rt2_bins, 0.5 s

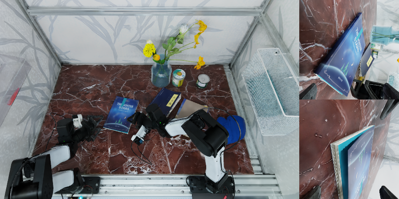R 298 65 41, 25 80 -55, 16 52 84, 72. L 282 234 71, 68 -57 -46, 36 -29 89, 88. Camera -92 -20 921, 52 0 -85, 0 -100 0

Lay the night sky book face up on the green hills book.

0 133 144 131 128 128 128 54 129 129 128 128 128 128 11
